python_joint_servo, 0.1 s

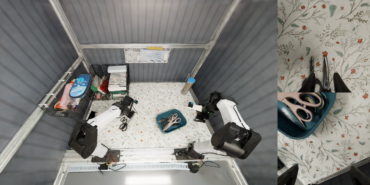R joints -30 86 72 -75 -9 -87, 240 -404 135, 9 15 -98, 84 -54 0, 89. L joints -29 90 59 -38 4 12, 299 124 78, 28 -24 -93, -66 -75 0, 31. Camera -51 59 798, 63 -1 -77, -2 -100 -1
right.servo_j([-0.516, 1.505, 1.265, -1.311, -0.164, -1.510])
right.gripper.move(0.089)
left.servo_j([-0.500, 1.564, 1.037, -0.669, 0.064, 0.207])
left.gripper.move(0.031)

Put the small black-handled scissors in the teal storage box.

right.gripper.move(0.090)
left.servo_j([-0.370, 1.502, 0.963, -0.620, 0.129, 0.346])
left.gripper.move(0.030)
